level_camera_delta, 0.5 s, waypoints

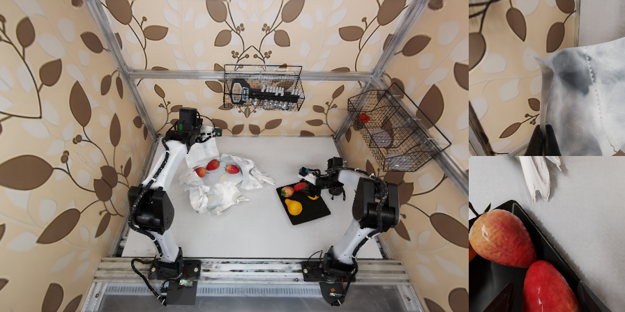R 335 848 481, -62 74 26, 38 0 92, 59. L -162 603 649, 4 55 84, -9 83 -54, 2. Camera 890, 0 78 62, 100 0 0

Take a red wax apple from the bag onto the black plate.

R500500499498500500501 L500500500500500500498
